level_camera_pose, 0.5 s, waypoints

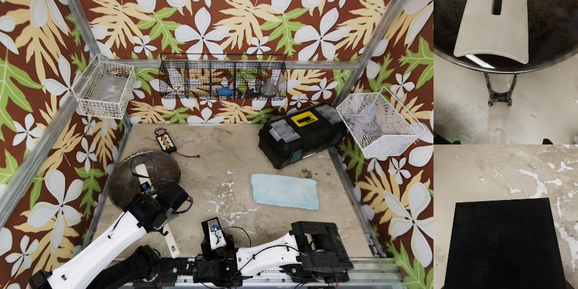R -4 835 220, -22 64 74, 96 0 28, 70. L -197 729 267, -22 91 36, 84 -1 54, 60. Camera 887, 0 78 63, 100 0 0
R499709305478564574596500528070 L451682317478591536584499554060

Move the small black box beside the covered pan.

R503714307487558581599499516030
